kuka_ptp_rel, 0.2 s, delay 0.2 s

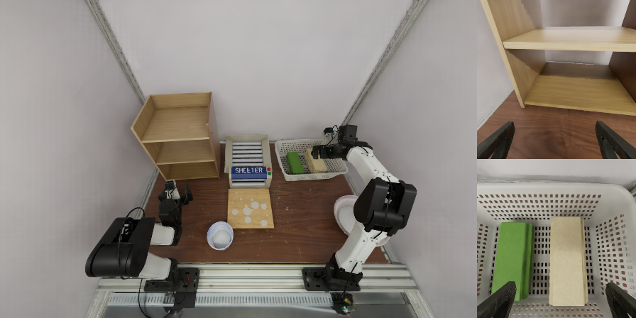R joints -12 113 98 -37 -7 -11, 521 -389 165, 61 1 -79, 3 -100 2, 90. L joints 0 89 9 70 -12 0, 354 344 111, 96 22 -17, 22 -98 -3, 90. Camera -42 39 795, 64 1 -77, 0 -100 -1

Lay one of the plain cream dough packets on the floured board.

R: PTP_REL {A1 -0.14, A2 1.65, A3 2.85, A4 -1.90, A5 -0.01, A6 -0.24}
